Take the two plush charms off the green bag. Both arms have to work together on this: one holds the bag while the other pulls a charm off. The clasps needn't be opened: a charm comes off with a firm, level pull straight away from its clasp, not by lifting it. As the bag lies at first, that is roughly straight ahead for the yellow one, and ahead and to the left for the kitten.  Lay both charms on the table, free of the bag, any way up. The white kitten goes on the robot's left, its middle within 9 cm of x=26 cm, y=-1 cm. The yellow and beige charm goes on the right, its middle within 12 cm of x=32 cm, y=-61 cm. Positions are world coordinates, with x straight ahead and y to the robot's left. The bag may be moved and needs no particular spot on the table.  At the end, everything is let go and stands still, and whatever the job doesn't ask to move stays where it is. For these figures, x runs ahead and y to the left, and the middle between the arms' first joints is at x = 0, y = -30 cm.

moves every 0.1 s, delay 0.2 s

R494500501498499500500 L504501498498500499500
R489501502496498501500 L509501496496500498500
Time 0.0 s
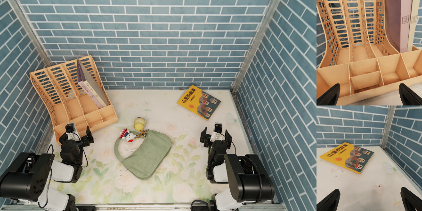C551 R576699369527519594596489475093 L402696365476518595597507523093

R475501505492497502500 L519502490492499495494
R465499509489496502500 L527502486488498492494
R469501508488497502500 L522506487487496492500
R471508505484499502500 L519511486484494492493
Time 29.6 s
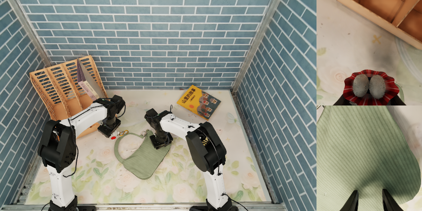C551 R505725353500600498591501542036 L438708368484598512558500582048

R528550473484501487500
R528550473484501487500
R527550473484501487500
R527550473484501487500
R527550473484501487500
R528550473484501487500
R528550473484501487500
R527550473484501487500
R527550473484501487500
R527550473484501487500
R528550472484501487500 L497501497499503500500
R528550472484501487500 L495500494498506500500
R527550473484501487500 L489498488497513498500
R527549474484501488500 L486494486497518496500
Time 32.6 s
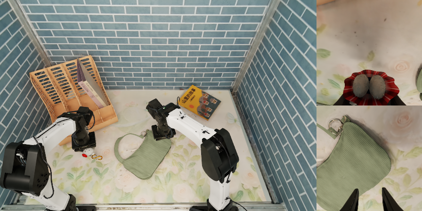C551 R507704356496599513598501519036 L415710345497600497597504522048

R522494494505529496500 L503532506505506495500
R522495494505529496500 L504523511506503496500
R522495494505529496500 L506517513505502496500
R520497494504525496500 L506511513504501496500
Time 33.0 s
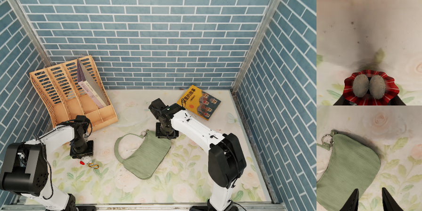C551 R512699357500598521600502493036 L412719341498600496599503513048

R518500493503521496500 L506509511503501496500
R514505493500515495500 L506507507502501496528
R511508493498509495500 L506506505501500496528
R509509493497505495500 L506506504500500496517
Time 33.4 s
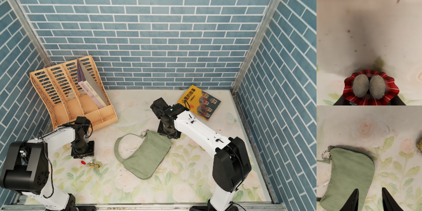C551 R516695357504596528596504471036 L412722343498600499599502511053

R507509493497503495500 L506505504500500496500
R507509493497503495500 L506505504500500497500
R507510493497502495500 L506505504500500497500
R506510493497502495500 L506494504500500497500
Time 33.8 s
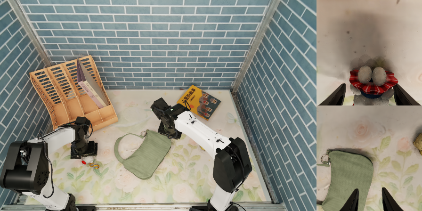C551 R517695357506596528594504467036 L413722343498600500599502511075

R506510493497501495500 L506483503500500496500
R506510493497501495500 L507471503500500496500
R506510493497501495500 L507463505502500496500
R506510493497501495500 L507463505502500497500
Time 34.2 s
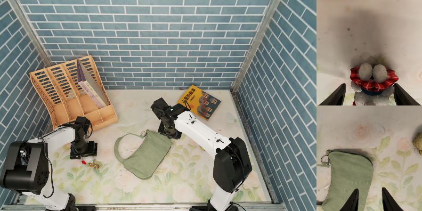C551 R518695357506596528594504466036 L412721342498600498599502511075

R506510493497501495500 L506469501501500497500
R505508493497501496500 L506477499499500497500
R502506495497501497500 L507481499499500496500
R501504497 L507483502500500496500
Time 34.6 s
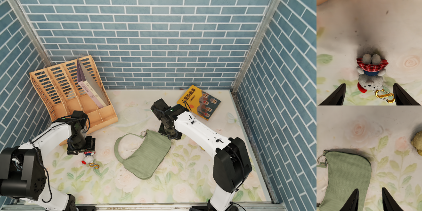C551 R519696357508596527594502465036 L413711343498600500599502511075

R500504498 L507483503501500496500
R500504499 L507484504502500497500
R499504499 L507484505502500497500
R499503500 L507484505502500496500
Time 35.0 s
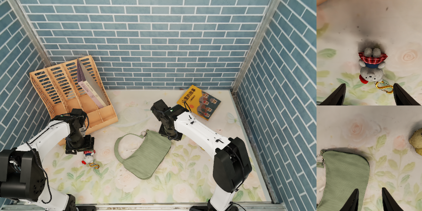C551 R519696356509596527594501465036 L412707342498600498599502511075

R499504500 L507485506502500496500
R499504500 L507488505502500496500
R499503500 L507491506503500497500
R499504500 L507493506503500497500
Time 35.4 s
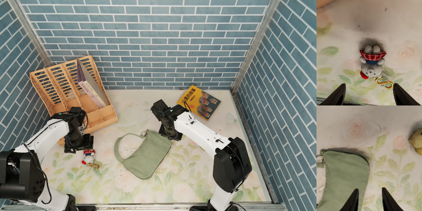C551 R519696356509596526593501465036 L412704342498600497599502511075

R499504500 L507494506503500496500
R499503500 L507494507503500496500
R499503500 L507494507503500496500
R499503500 L507494507503500497500
R499504500 L507494507503500497500
R499503500 L507494507503500496500
R499503500 L507494507503500496500
R499503500 L507494507503500496500
R498503500 L507494507503500497500
R498503500 L507494507503500497500
R498503501 L507494507503500496500
R499503501 L507494507503500496500
R499503501 L507494507503500496500
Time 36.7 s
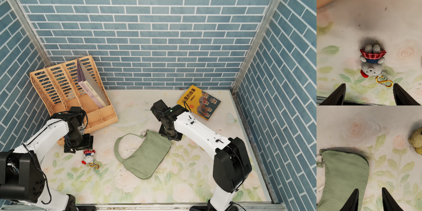C551 R519696355510596526594500465036 L412704342498600497599502511075

R499503501 L507494507503500497500
R499503501 L507494507503500497500
R499503501 L507494507503500496500
R499503501 L507494507503500496500
R499502501 L507494507503500496500
L507494507503500497500
L507494507503500496500
R499498501 L507494507503500496500
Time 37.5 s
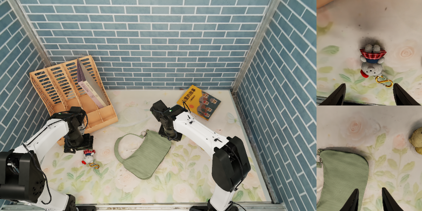C551 R519697355510596525594499465036 L412704342498600497599502511075

L507494507503500496500
L507494507503500497500
R499499501 L507494507503500497500
R499498501 L506495506503500497500
R499499501 L506495505502500497500
L506495505502500497500
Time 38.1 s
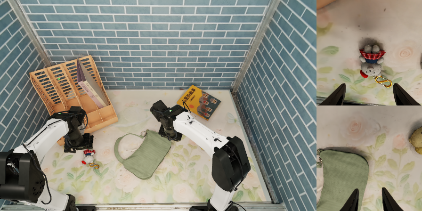C551 R519697355511596525594499465036 L413703342499600498599501511075

L506496505502500497500
L505496505502500498500
L505496505502500498500
L505496506502500498500
L505496506502500498500
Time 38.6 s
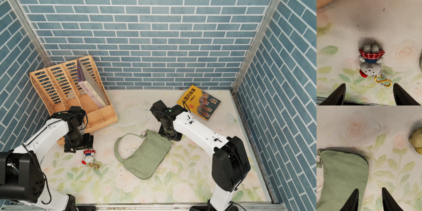C551 R519697356510596525594499465036 L413703342499600498599501511075

done
